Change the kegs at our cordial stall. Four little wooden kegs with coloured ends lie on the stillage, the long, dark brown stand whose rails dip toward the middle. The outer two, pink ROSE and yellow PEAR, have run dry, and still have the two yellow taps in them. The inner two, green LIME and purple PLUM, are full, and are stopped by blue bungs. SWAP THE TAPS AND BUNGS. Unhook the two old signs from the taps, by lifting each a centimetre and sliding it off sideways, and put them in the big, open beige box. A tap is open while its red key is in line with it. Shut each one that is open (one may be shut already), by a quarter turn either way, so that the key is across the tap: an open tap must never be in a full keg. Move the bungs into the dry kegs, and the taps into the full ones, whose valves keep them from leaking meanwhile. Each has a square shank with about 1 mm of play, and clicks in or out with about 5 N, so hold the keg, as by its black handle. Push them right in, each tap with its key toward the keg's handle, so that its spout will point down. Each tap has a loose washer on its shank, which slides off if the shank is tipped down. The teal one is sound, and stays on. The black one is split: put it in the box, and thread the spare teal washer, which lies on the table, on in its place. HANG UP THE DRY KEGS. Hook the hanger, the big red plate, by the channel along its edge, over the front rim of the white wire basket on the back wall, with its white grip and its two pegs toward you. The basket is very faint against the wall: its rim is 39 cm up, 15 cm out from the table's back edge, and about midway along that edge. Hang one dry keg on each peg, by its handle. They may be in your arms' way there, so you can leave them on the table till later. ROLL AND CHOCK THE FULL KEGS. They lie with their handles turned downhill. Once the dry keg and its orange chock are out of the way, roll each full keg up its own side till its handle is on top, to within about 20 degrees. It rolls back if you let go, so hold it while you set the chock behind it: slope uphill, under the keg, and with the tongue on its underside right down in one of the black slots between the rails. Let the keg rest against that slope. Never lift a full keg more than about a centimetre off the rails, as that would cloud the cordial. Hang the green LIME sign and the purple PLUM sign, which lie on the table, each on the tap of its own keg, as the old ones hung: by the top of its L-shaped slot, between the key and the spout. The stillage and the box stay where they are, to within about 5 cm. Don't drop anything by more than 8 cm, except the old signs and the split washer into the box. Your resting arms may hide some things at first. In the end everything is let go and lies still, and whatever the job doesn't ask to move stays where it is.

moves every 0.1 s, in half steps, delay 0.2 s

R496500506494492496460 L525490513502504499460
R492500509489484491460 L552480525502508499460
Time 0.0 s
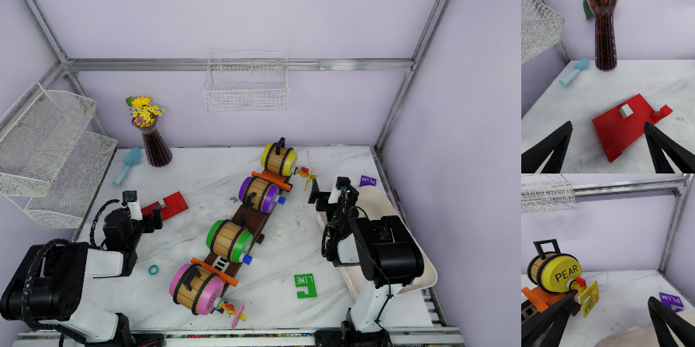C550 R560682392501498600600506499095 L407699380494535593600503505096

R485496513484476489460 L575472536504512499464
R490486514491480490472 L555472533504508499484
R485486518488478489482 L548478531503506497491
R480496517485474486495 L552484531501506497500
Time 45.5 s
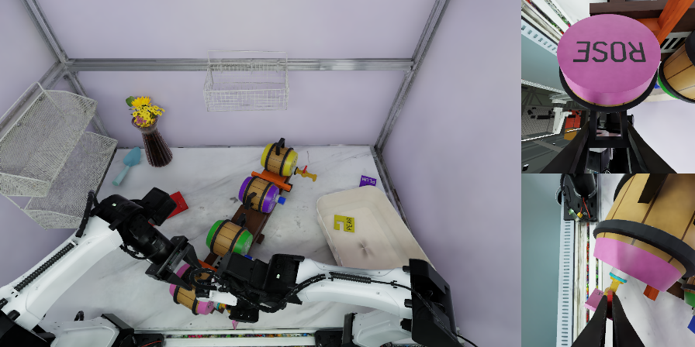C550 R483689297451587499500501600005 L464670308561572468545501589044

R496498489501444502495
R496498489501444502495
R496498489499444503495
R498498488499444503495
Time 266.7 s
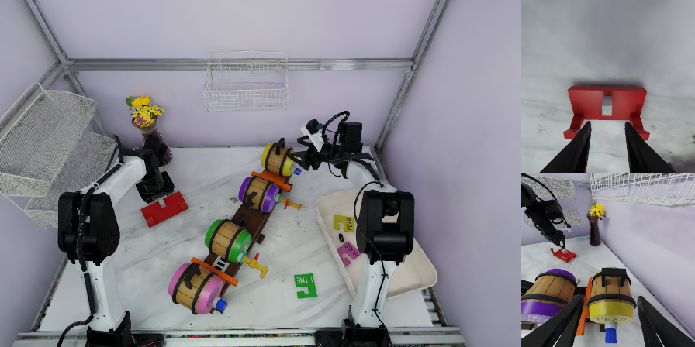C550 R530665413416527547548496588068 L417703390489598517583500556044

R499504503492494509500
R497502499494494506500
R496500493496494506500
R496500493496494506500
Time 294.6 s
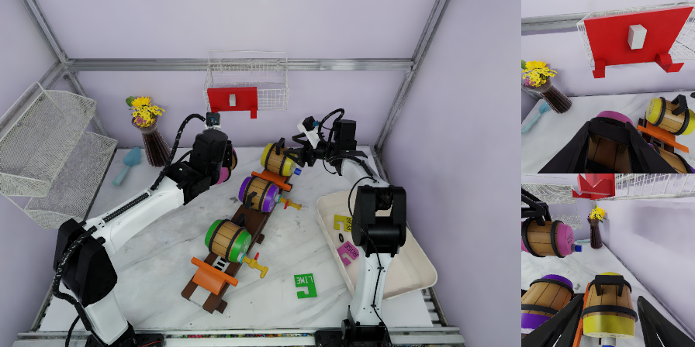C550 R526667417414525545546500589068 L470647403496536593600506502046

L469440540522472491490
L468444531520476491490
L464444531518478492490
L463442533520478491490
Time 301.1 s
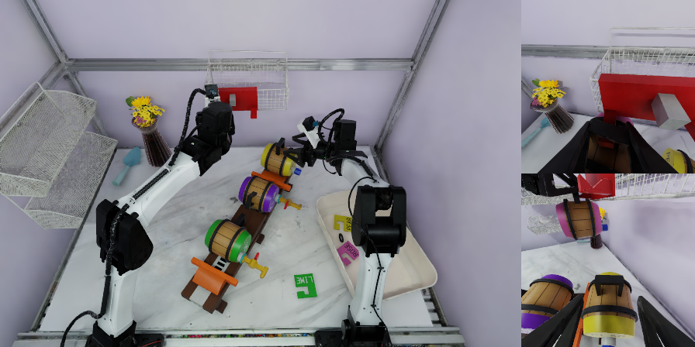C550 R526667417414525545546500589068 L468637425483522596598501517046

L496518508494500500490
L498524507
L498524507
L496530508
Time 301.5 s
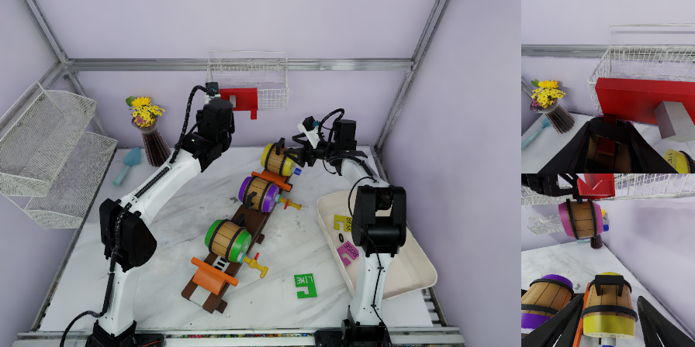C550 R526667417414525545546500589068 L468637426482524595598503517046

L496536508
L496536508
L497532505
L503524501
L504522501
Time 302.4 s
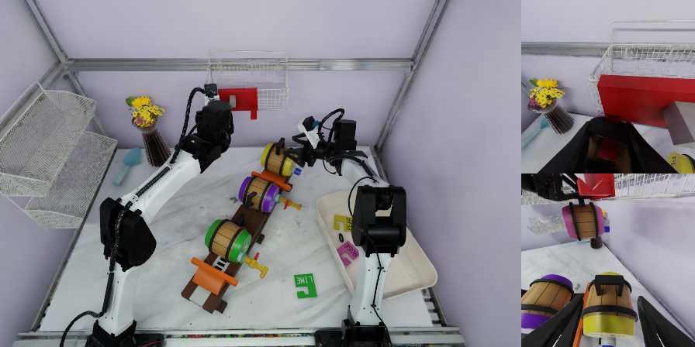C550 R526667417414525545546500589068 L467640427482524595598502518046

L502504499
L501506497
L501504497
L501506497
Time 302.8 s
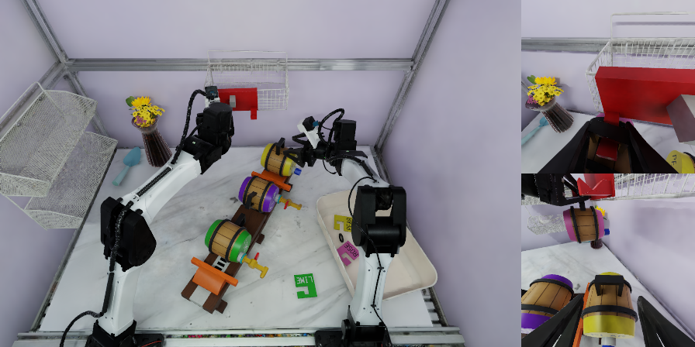C550 R526667417414525545546500589068 L467641427482525595598502518046

L499506498
L499506498
L499506498
L499506498
L499506498
L499504498
L499506498
L499504498
L499506498
L499506498
L499506498
L499504498
L499504498
L499504498
L499504498498500501519
L499504498498500501519
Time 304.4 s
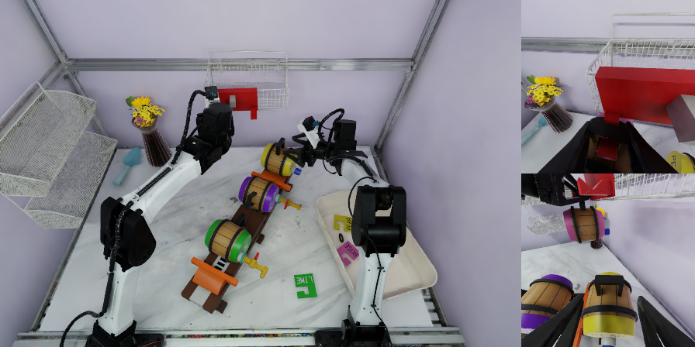C550 R526667417414525545546500589068 L467641427482524595598501518046

L499504498498500501517
hold
L498494501
L498494501
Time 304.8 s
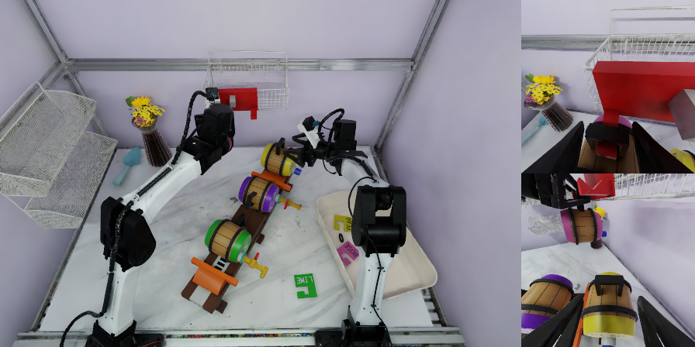C550 R526667417414525545546500589068 L467642427483526595598502517064

R485502507 L498494501
R474504511 L500494500
R467506515 L500494500
R473504515 L500494500
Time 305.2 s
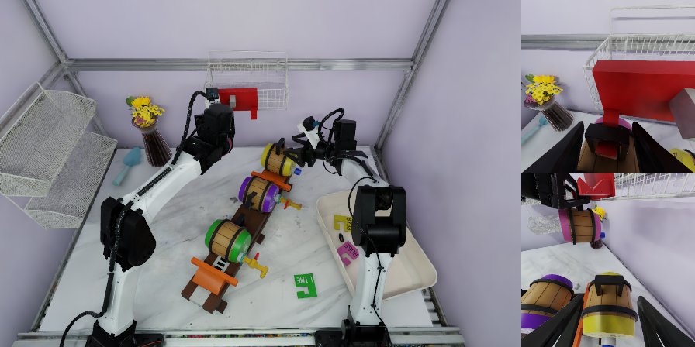C550 R526667417414525544546500589068 L467642427483526595598502517064

R478500518 L498494501
R485498518 L498494501
R483496520 L498494501
R480498517 L500494500
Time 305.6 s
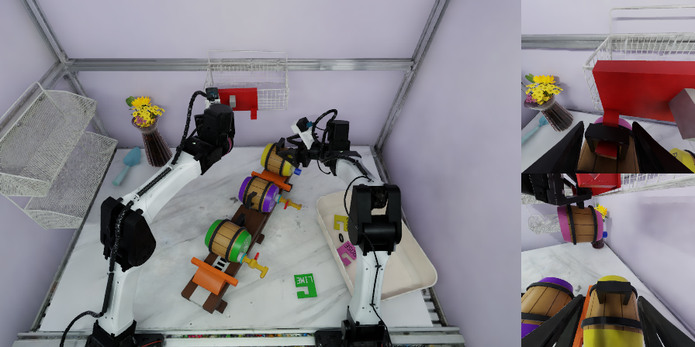C550 R522669418413525543545501589068 L467642427483526595598502517064

R478498518 L500494500
R480500517 L500494500
R486498515 L498494501
R492496513 L498494501
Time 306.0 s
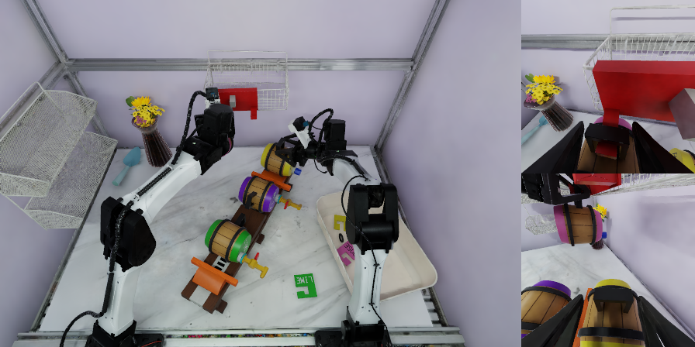C550 R519669419413525543545501589068 L467642427483526595598502517064

R496494512 L500494500
R496494512 L500494500
R497494509 L500494500
R497496509 L498496501
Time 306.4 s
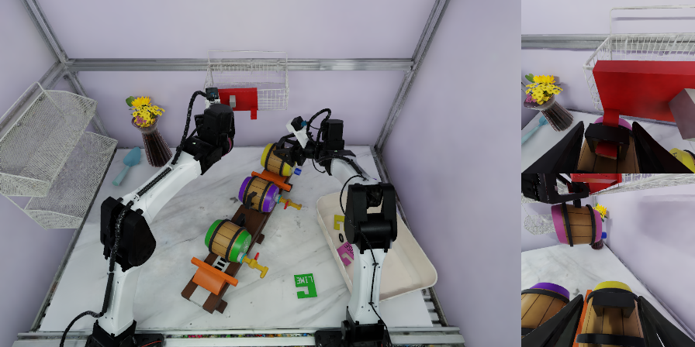C550 R518670420414525543545501589068 L467642427483526595598502517064

R496496508
R497498505
hold
hold
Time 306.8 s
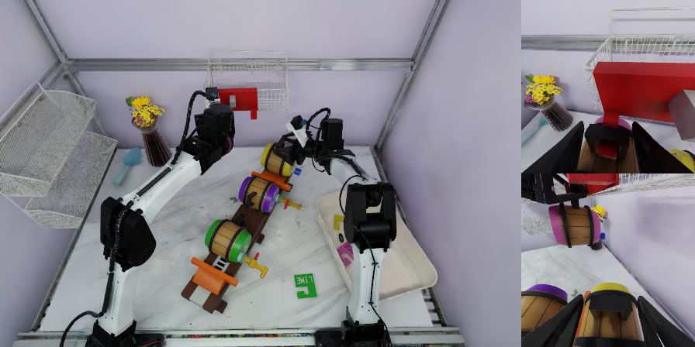C550 R518669421414525544546500589068 L467642427483526595598502517064

hold
hold
R500500500502500499460
R500500500502500499460
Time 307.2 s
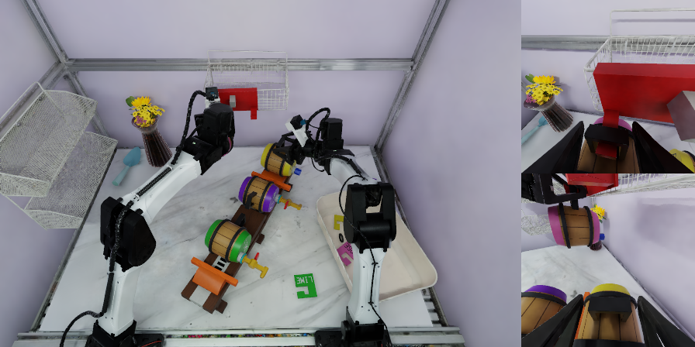C550 R518669421414525545546500589068 L467642427483525595598502517064

R500502500500500500460
R499502498500500500460
R499502498500500500460
R500502500500500500460
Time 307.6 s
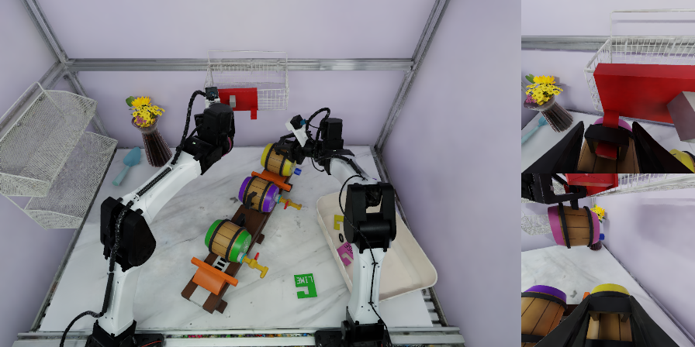C550 R518669421414525545546500589044 L467642427483525595598501518064

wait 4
R500480500
R499458498
R499438498
R499418498
R499400498507498502490
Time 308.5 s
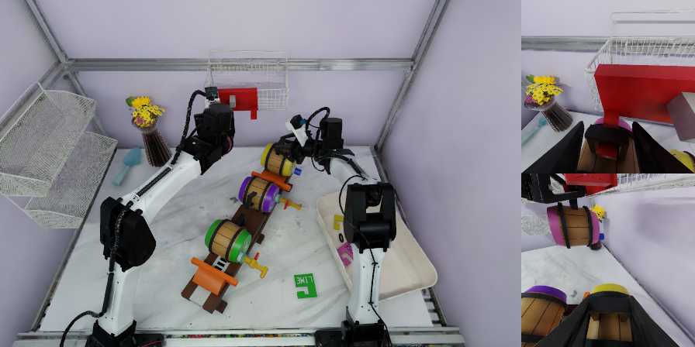C550 R518669421415526545547501588044 L467641427483525595598501518064

R499392496509498501490
R509392470509496501490
R520394445507496502490
R528400419507496502490
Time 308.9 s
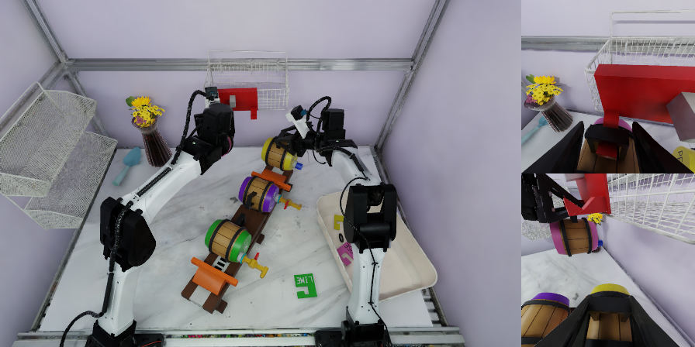C550 R518660422415527545548502588044 L467641427483525595598501518064

R530390400512496504490
R537382393518496505490
R526396420520494504490
R518402420520492504490
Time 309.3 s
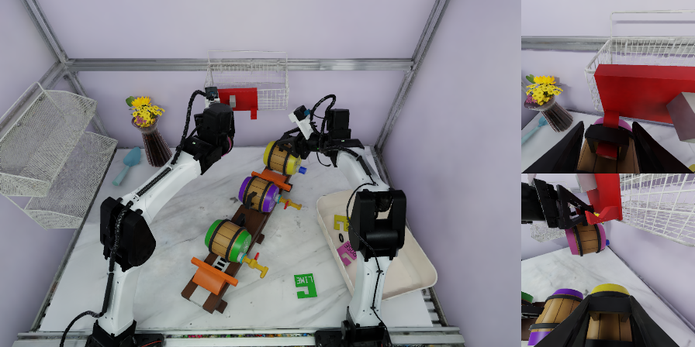C550 R521657413416530545549507587044 L467641427483525595598501518064

R512410414516490503490
R513414397512490504490
R511414417515492506490
R506408414518492505490
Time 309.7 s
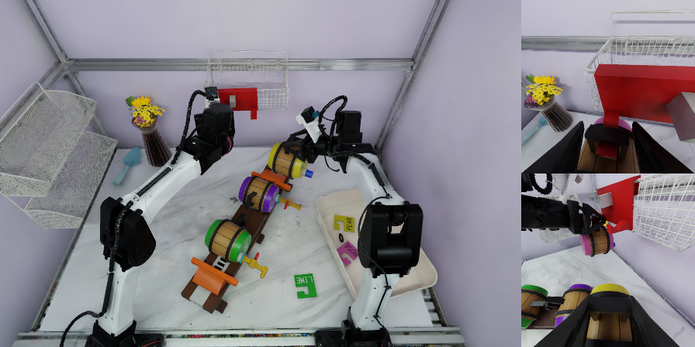C550 R524651404416530546549506587044 L467641427483525595598501518064

R500410410516492505490
R498414398514492504490
R497420415514492504490
R491420415514492504490
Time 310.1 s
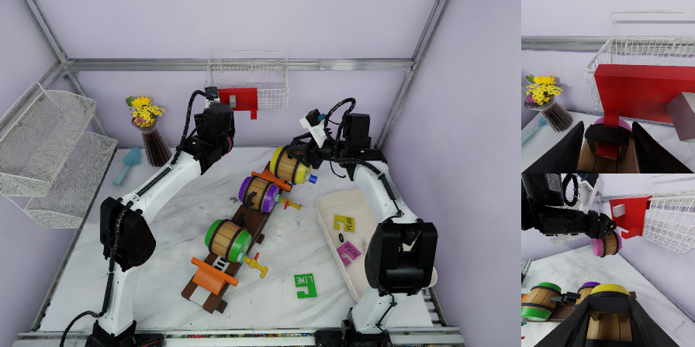C550 R525644393416529546549505587044 L467641427483525595598501518064

R483426411512492504490
R479430397508492504490
R483434417509494503490
R477434417509494503490
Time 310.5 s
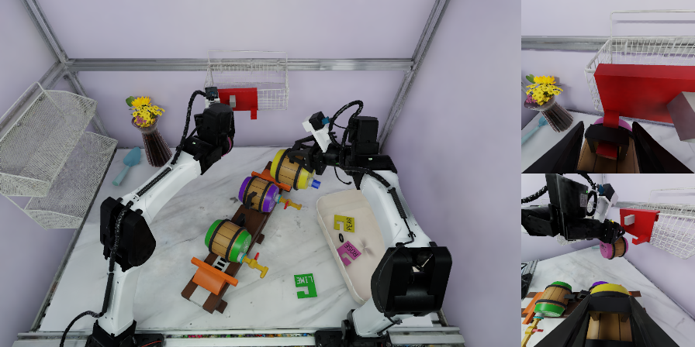C550 R524637382416528546548504587044 L467642427483525595598501518064

R475440416508496504490
R469444405505498503490
R477446423506498504490
R476446426508500504490
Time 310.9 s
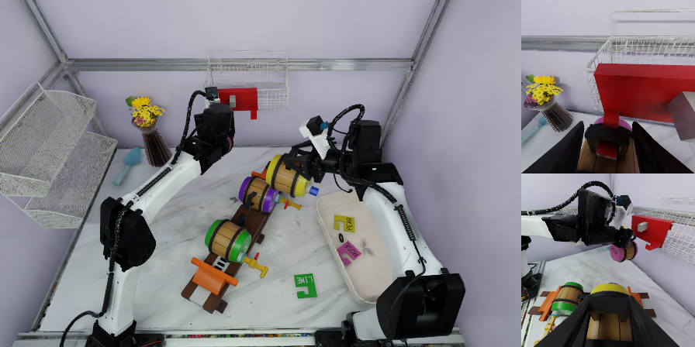C550 R520633373415528544547503588044 L467642427483525595598501518064

R471452425508502504490
R461456414505500503490
R473454431508500504490
R474452435509502503490
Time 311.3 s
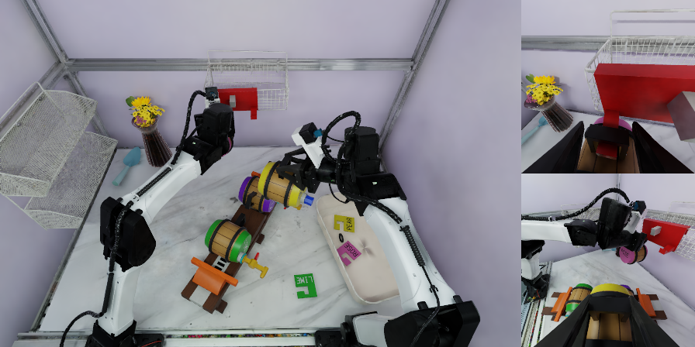C550 R514629362414528543546503589044 L467642427483525595598501518064

R469460437508504504490
R457464426507504502490
R472462440508504504490
R476462447510508505490
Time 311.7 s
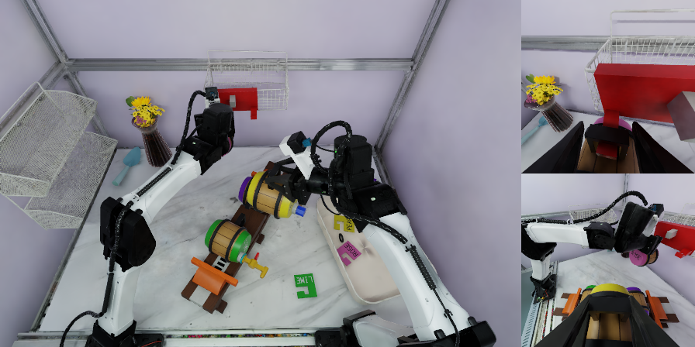C550 R507627352414529542544503590044 L467642427483525595598501518064

R472466448511510507490
R465470444509508508490
R459466440511506509490
R460462450514510512490
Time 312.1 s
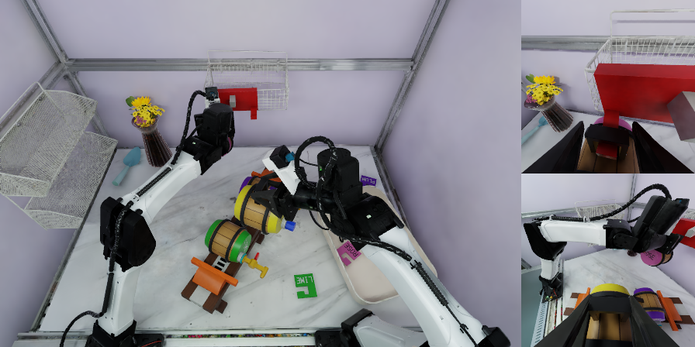C550 R499628342414532540543504590044 L467642427483525595598501518064

R468460460514512512490
R465462465515512514490
R464462468516514518490
R462464468517512520490
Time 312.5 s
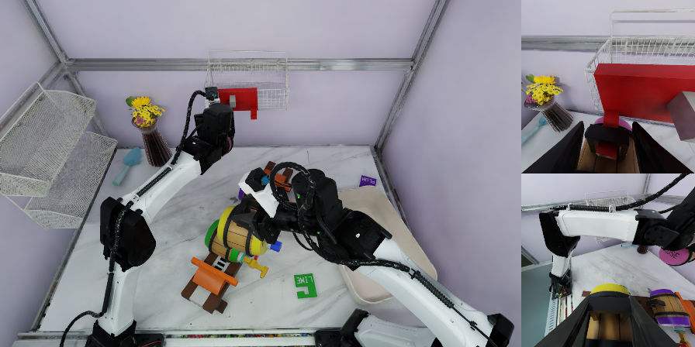C550 R490632331414536537541503591044 L467642427483525595598501518064

R460470469515512520490
R458470476514514523490
R452472476514514523490
R466464492512514523490
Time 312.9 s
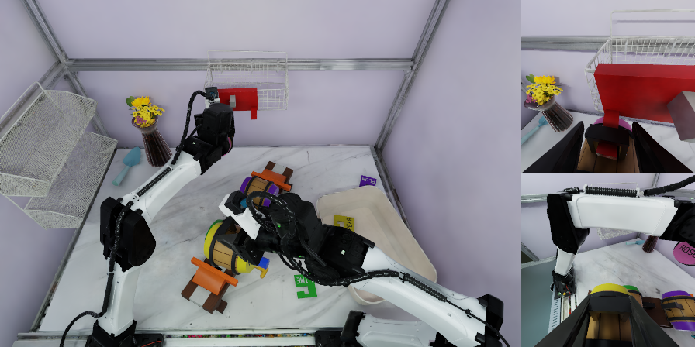C550 R482638322415538537540501592044 L467642427483525595598501518064

R467468494510514524490
R464470493511514528490
R455480483511512528490
R464472487509508527490
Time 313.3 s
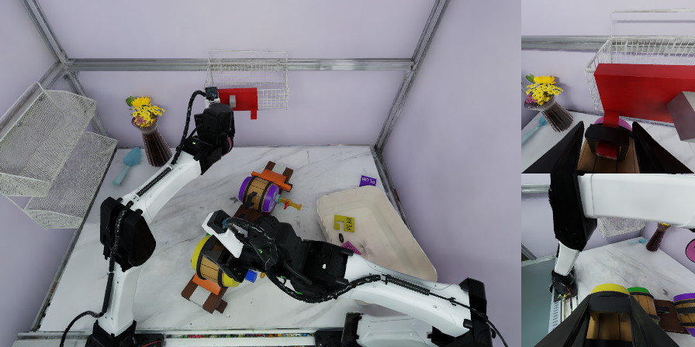C550 R474644317416538539542499591044 L467642427483525595598501518064

R465474495507510527490
R463472497507510529490
R454486488507510529490
R465476490507506527490
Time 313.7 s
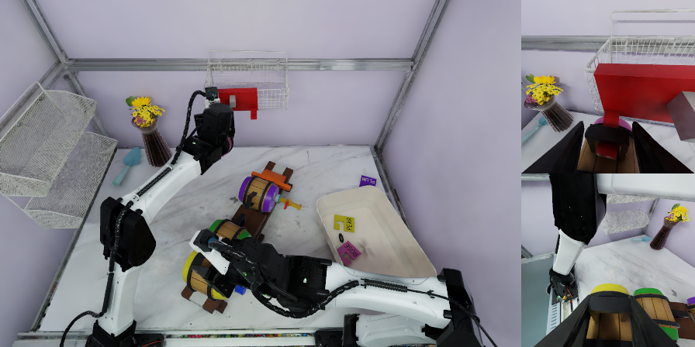C550 R468652313417538540543497590044 L467642427483525595598501518064

R472474497505508528490
R478464505506510530490
R475466502506508532490
R479470501505506528490
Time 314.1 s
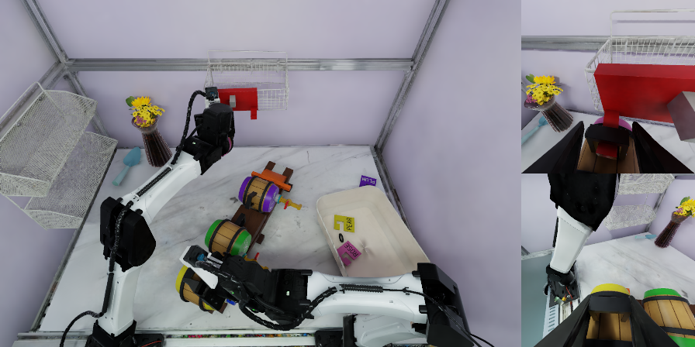C550 R463661309417539541543496590044 L467642427483525595598501518064

R485468505504506526490
R490458508505506528490
R492452509505506528490
R492454507504506526490
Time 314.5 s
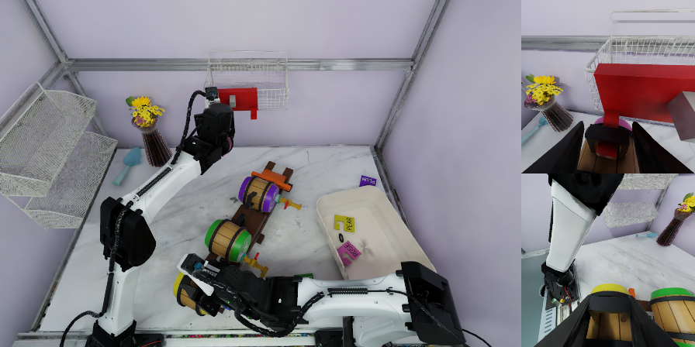C550 R460667308417538541543496590044 L467642427483525595598501518064

R492454507504504526490
R492456507504504524490
R494458508504504524490
R494458506503504522490
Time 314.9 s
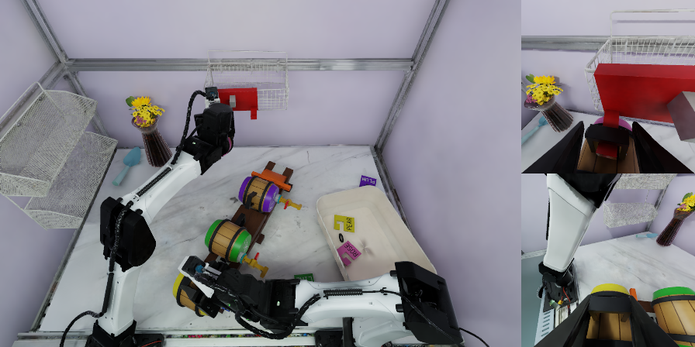C550 R460669308417536542544497590044 L467642427483525595598501518064

R496458506502504520490
R496458506502504518490
R497458505502504518490
R497458505504504518490
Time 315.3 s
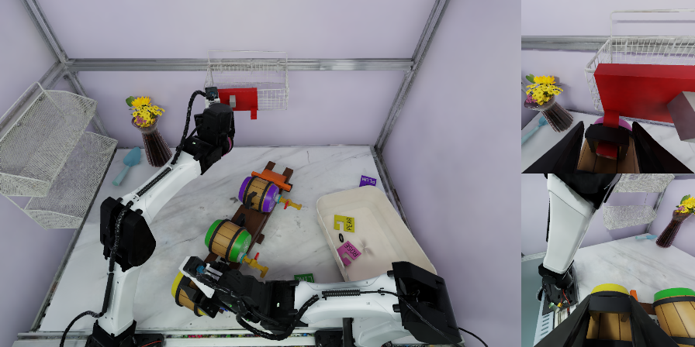C550 R460669309416534543544497590044 L467642427483525595598501518064

R497458505504502518490
R497458505503502516490
R497460505502502514490
R499468504502502512490
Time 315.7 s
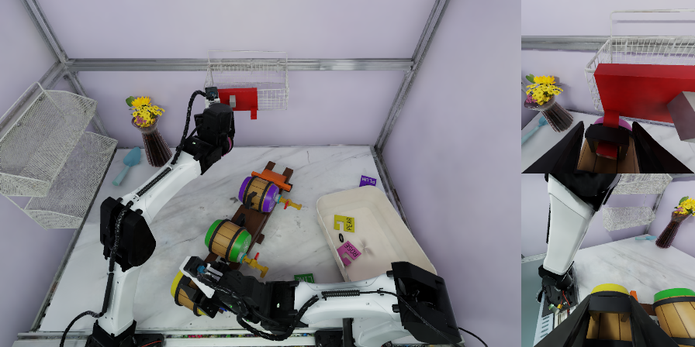C550 R459668309415531543545498589044 L467642427483525595598501518064

R501472504501502508490
R501478502500500506490
R501484502
R501490502
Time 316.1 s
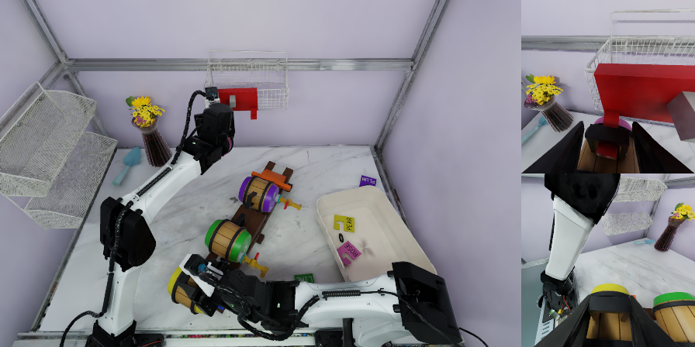C550 R459665309415528544546499589044 L467642427483525595598501518064

R499496503
R498496501
R497496499
R497496497
R497496499
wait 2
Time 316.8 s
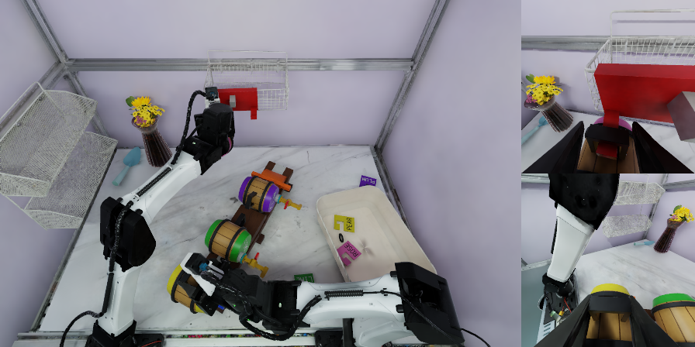C550 R459664309414527544546500589044 L467642427483525595598501518064

hold
R501504497
R502504499
R500504500
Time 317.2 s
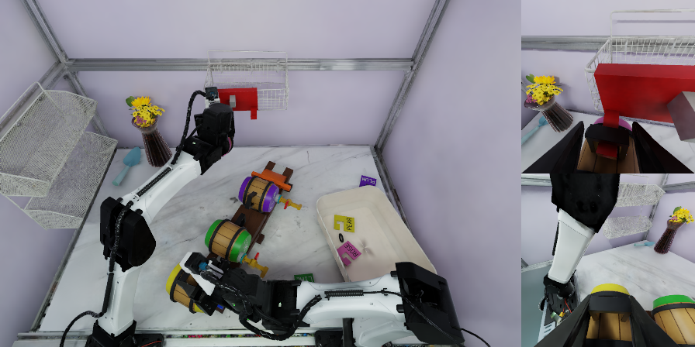C550 R459663309414526544546500589044 L467642427483525595598501518064

hold
hold
L508492472
L513486443
L509476419
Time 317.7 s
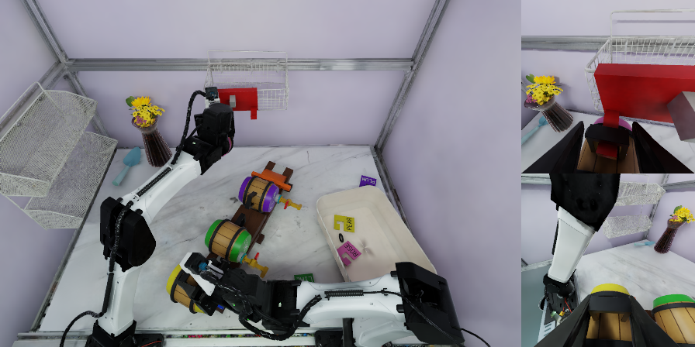C550 R459664309414527544545500589044 L467642427482526595598502518064

L514462407503502497500
L499462408503508495500
L483476415501510496500
L479490435499510496500
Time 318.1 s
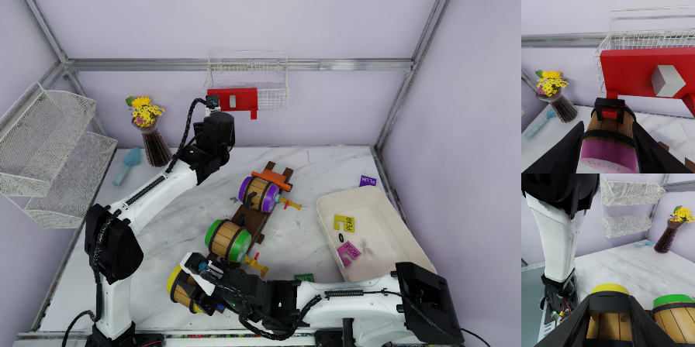C550 R459664309414527544545500589044 L468640415484528595599504516064

L480496439499516496500
L484502438496522495500
L479506431493524498500
L479498429494526496500
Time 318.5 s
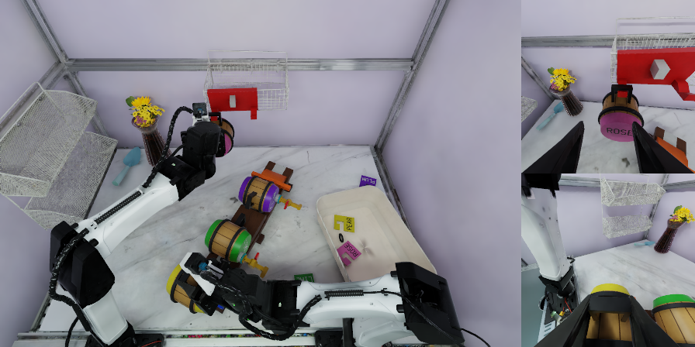C550 R459664309414527544545500589044 L462639400489530595599504511064

L476498428495528497500
L472508427492528501500
L485512448490522503500
L487516447489524504500
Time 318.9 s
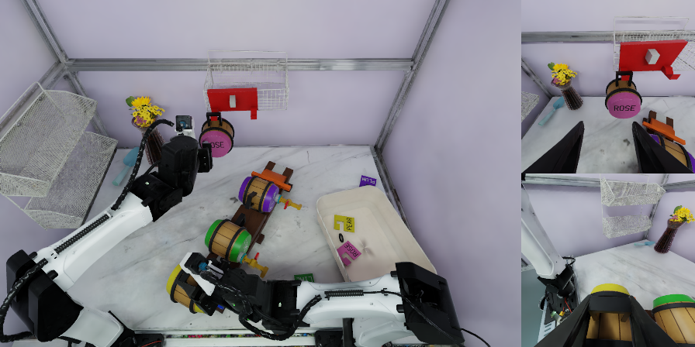C550 R459664309414527544545500589044 L457637389499531595600501501064

L485524442487526504500
L474534428485528505500
L484520444489522504500
L488516443489524504500
